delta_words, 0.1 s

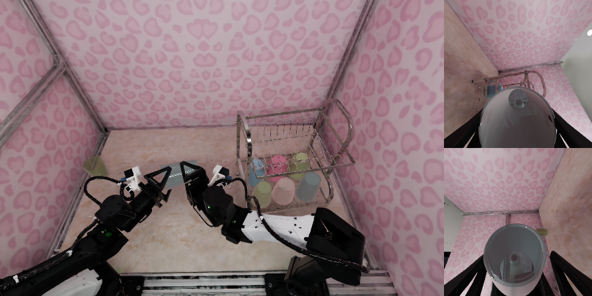R -128 611 407, -60 3 80, 0 100 -4, 93. L -180 606 397, 60 -7 80, 7 -99 -14, 79. Camera 875, -2 76 64, 100 2 0

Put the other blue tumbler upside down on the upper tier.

R left 5 up 4 away 4 tipaway 1 ccw 1 tipleft 1 open 1 L tipaway 0 close 40
